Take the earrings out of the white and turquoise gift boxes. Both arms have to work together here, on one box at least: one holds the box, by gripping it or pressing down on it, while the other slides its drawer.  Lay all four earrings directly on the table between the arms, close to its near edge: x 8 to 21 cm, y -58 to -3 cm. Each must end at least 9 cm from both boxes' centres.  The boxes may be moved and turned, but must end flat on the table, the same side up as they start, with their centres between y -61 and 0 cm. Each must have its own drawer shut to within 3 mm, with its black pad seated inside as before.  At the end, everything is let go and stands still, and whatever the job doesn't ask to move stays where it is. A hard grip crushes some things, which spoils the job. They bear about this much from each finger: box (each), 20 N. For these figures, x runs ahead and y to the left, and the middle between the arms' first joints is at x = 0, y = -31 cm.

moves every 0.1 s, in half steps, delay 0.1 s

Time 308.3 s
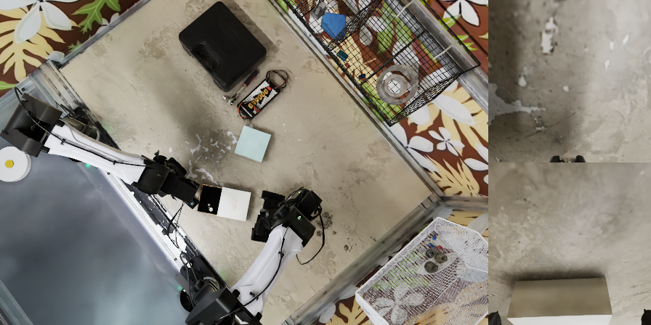C585 R510719230466594507476499403094 L445728256496600502429499429013

L515512494497504492500
L512504497499504494500
L508500499
L506498499
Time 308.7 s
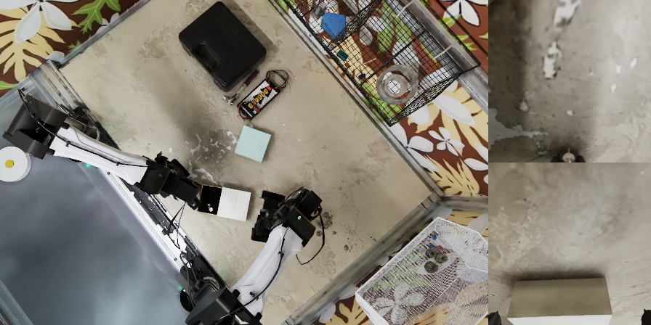C585 R510719230466594507476499403094 L446730255497600502429499430013

L504498502
L504498502
L502498502
hold
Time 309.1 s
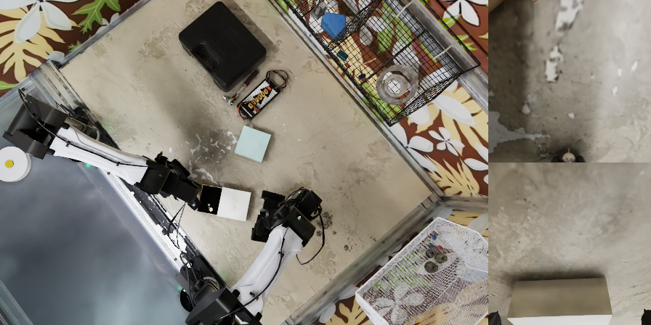C585 R510719230466594507476499403094 L446730256498600502428500431013

hold
hold
hold
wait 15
L502498500498500500514
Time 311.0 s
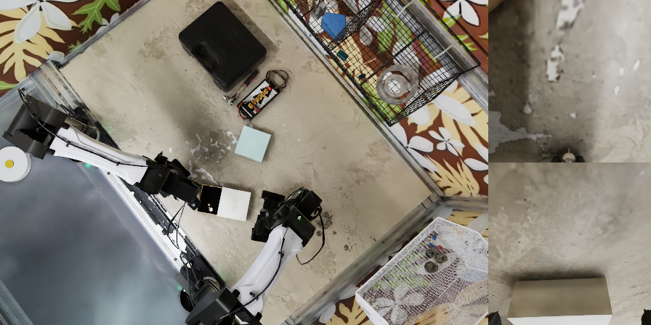C585 R510719230466594507476499403094 L446730256499600502428501431013

L502498500498500500508
L502494500
L502488500
L510464495498504498500
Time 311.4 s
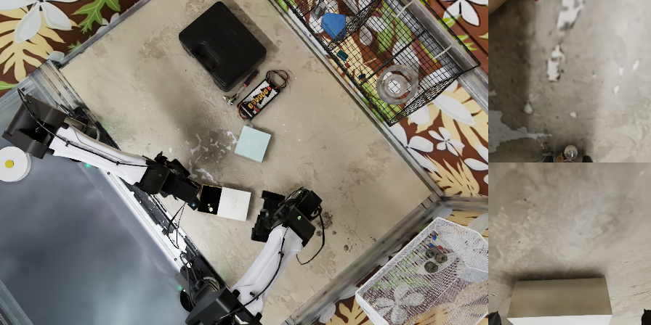C585 R510719230466594507476499403094 L446730256499600502428501431021

L517442488498508496500
L547426467491524493500
L569422449485538490500
L591446426479556488500
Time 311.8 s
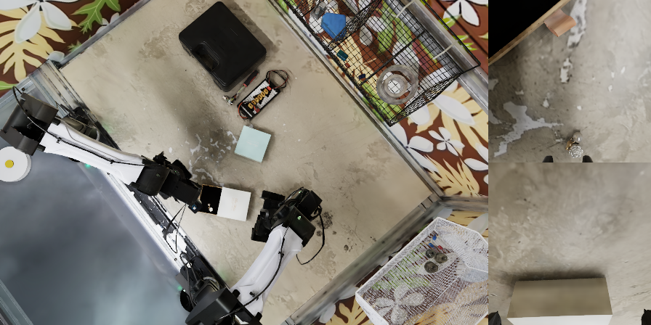C585 R510719230466594507476499403094 L454719252506600498423503437021

L600480413475570493500
L586514419478570498500
L573522428478566502500
L543516451484546504500
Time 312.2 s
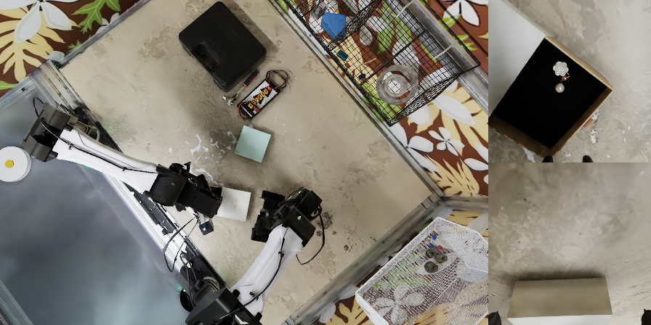C585 R510719230466594507476499403094 L469715240509598485407503463021

L525510467486532503500
L502512482492518505500
L497514488495512507500
L499516490497506506500
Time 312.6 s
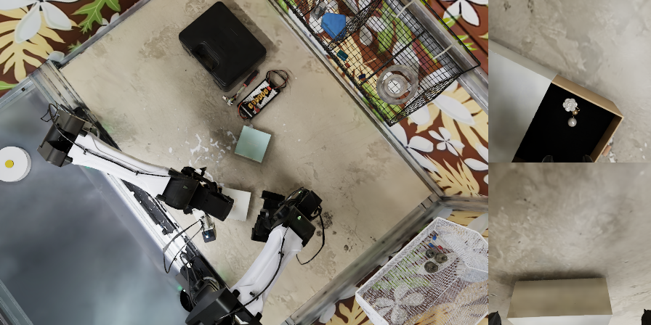C585 R510719230466594507476499403094 L473715237509598480404504473021

L499516492497504506500
L499516492497502506500
L499514492497502506500
L502508496
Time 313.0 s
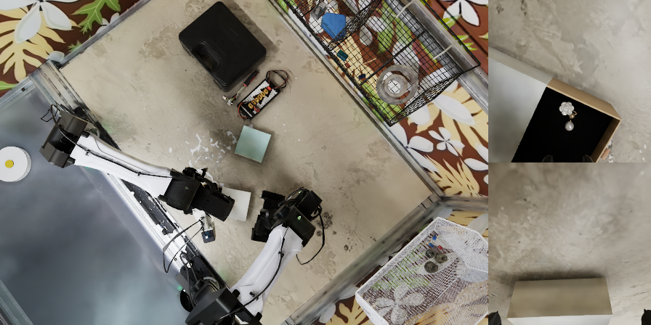C585 R510719230466594507476499403094 L472717236506598479403501475021

hold
hold
hold
hold
